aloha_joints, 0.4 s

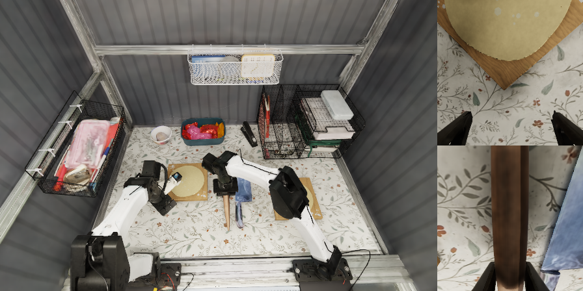R joints 48 136 114 -71 1 47, 295 29 29, -4 -5 -100, 2 -100 4, 27. L joints -3 73 47 -47 -1 44, 258 294 82, 27 -1 -96, -69 -70 -19, 88. Camera -117 65 882, 63 -1 -77, -2 -100 -1
[-0.051, 1.272, 0.816, -0.827, -0.022, 0.764, 1.00, 0.839, 2.367, 1.996, -1.245, 0.014, 0.821, 0.31]

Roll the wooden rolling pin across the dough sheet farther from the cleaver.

[-0.051, 1.272, 0.816, -0.827, -0.022, 0.764, 1.00, 0.781, 2.088, 1.712, -1.187, 0.057, 0.468, 0.19]
